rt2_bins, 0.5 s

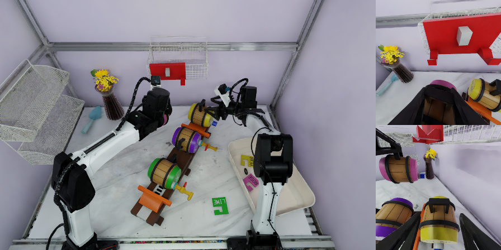R 544 -167 216, 46 85 -25, 88 -47 -1, 68. L 500 62 305, 94 8 -34, 6 -100 -6, 46. Camera -126 -55 884, 64 -1 -77, -2 -100 0

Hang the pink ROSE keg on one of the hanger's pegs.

0 128 128 128 128 128 128 72 141 127 128 128 129 128 255
